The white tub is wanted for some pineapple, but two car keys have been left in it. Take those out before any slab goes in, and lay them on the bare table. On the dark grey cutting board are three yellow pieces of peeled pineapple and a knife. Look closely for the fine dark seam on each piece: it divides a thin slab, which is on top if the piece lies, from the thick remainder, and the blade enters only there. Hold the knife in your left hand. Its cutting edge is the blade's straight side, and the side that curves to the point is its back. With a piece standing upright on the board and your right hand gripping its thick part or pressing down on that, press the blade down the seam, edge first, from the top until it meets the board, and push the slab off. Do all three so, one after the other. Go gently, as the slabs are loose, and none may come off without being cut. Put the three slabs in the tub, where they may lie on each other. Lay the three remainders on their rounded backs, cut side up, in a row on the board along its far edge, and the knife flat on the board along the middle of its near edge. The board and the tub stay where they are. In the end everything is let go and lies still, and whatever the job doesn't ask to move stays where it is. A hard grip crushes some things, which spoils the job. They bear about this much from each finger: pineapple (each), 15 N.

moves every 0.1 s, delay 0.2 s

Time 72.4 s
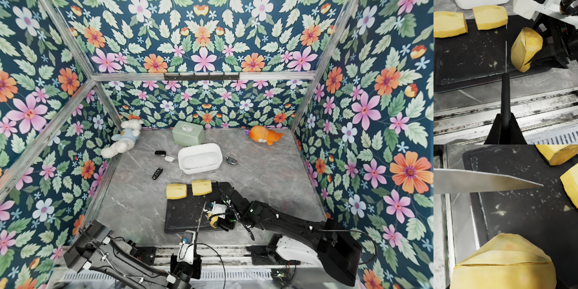C551 R496706309438577512520502598064 L479688280516565575598496483009

R504504503
R504504502
R504504502 L509498505499499501492
R504503502 L517497509
R504503502 L518497509
R504503502 L517499506498501502492
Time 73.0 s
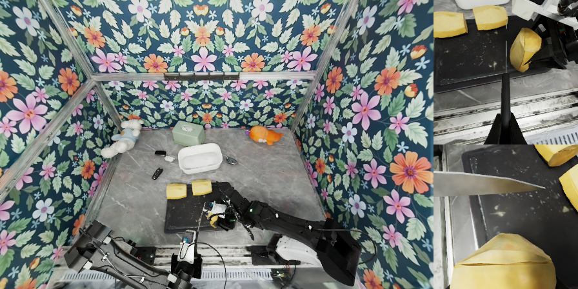C551 R496706309438577512520502598064 L481688282514565575599495486009

R504503502 L516500503498502501492
R504503502 L517500503497502501492
R504503502 L514501502497502500492
R504503502 L513501501497502500492
R504503501 L510502499497502500492
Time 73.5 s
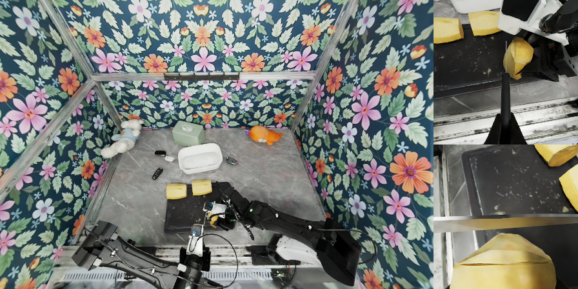C551 R496706309438577512520501598064 L486686285512566575599497487009

R504503501 L508505497
R504503501 L506508496
R504503501 L505510496
R503503501 L504511496
R503503501 L503511496
